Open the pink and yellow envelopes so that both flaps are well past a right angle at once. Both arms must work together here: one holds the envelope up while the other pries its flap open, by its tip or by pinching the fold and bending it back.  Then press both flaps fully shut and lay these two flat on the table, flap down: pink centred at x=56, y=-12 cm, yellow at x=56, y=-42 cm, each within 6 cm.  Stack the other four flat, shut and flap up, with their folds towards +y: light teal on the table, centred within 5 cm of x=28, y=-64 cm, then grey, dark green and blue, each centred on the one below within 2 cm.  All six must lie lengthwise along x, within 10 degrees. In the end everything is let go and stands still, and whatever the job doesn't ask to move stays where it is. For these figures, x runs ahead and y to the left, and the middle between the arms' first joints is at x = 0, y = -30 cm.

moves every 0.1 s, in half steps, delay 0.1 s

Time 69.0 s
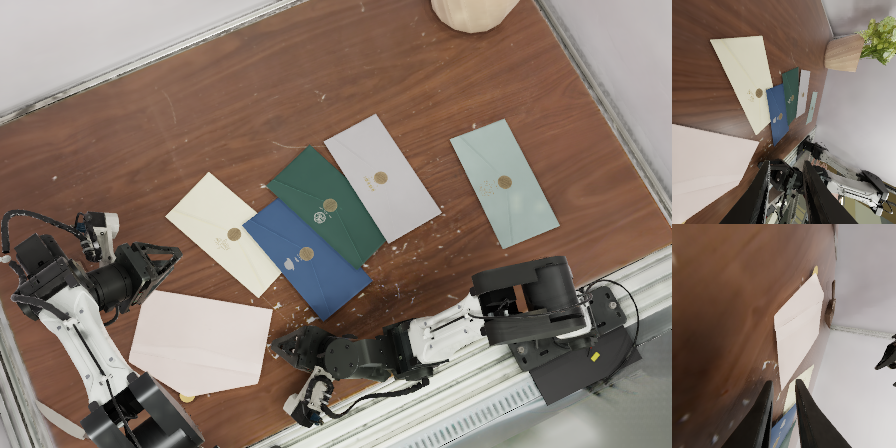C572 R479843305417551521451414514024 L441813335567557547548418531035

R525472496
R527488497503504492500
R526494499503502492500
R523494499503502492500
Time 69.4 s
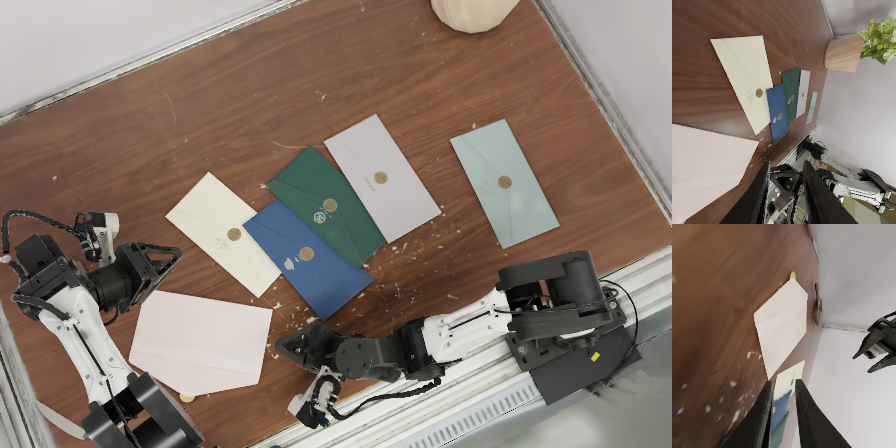C572 R481839305417551521451414515024 L441813335567557547548418531035

R521492498503502495500
R520490497503502495500
R520492497503502495500
R516496499502502494500
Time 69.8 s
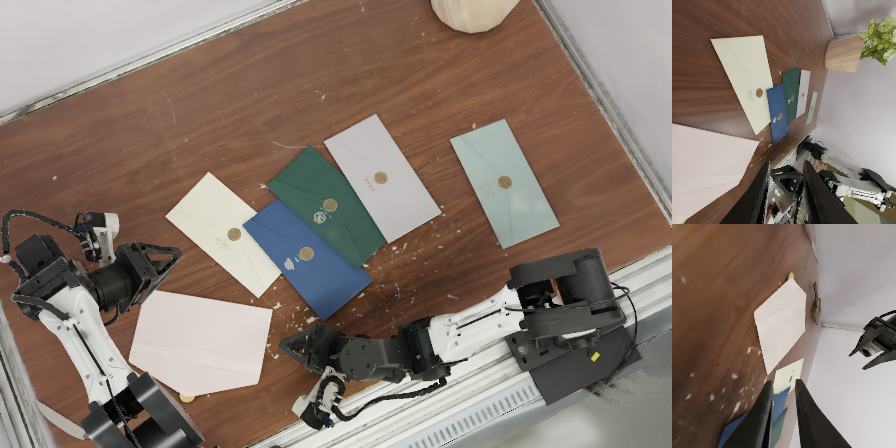C572 R482836304417551521451414515024 L441813335567557547548418531035

R514500500502502494500
R512504501503502495500
R510504500
R510504500
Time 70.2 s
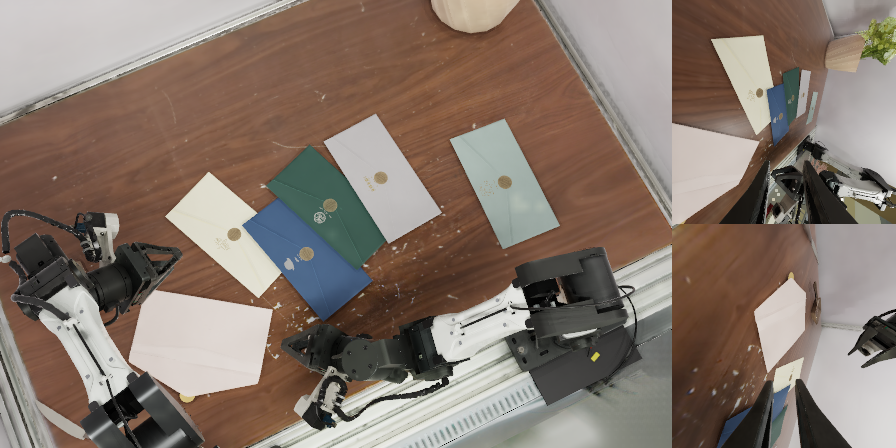C572 R483836304417552522451414515024 L441813335567557547548418531035

R510504500
R507502500
R504500501
hold
